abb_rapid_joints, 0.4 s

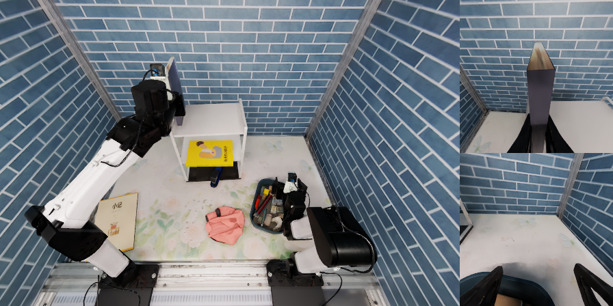R joints 1 89 9 69 12 -5, 349 -336 115, 96 -20 -19, -18 -98 13, 93. L joints -31 98 115 -26 -35 -5, 465 130 486, 99 6 -14, 6 -100 0, 16. Camera -56 -58 802, 64 -1 -77, -1 -100 1
T_ROB_R: MoveAbsJ [1.2,89.4,8.5,69.3,12.2,-4.5], vmax, fine, tool0;
T_ROB_R: g_MoveTo 92.6;
T_ROB_L: MoveAbsJ [-31.2,98.5,114.8,-25.6,-34.6,-5.2], vmax, fine, tool0;
T_ROB_L: g_MoveTo 16.5;

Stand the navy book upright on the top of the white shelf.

T_ROB_L: MoveAbsJ [-30.3,95.8,109.0,-21.9,-33.3,-4.9], vmax, fine, tool0;
T_ROB_L: g_MoveTo 0.0;
